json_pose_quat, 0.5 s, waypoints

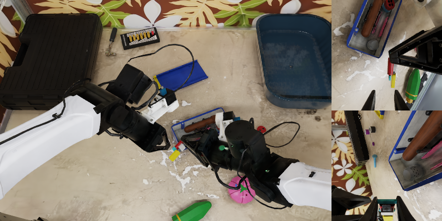R 259 -2 81, 43 75 -50, -25 -43 -87, 27. L 245 62 107, -5 -54 -84, -61 -65 45, 27. Camera 18 24 703, 47 5 -88, 3 -100 -4
{"right": {"position": [0.259, -0.002, 0.081], "rotation": [0.485, -0.835, 0.226, -0.127], "gripper": 0.027}, "left": {"position": [0.245, 0.062, 0.107], "rotation": [0.272, 0.907, -0.314, 0.067], "gripper": 0.027}}

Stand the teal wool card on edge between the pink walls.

{"right": {"rotation": [0.487, -0.834, 0.225, -0.128], "gripper": 0.020}, "left": {"position": [0.247, 0.051, 0.114], "rotation": [0.299, 0.892, -0.330, 0.077]}}
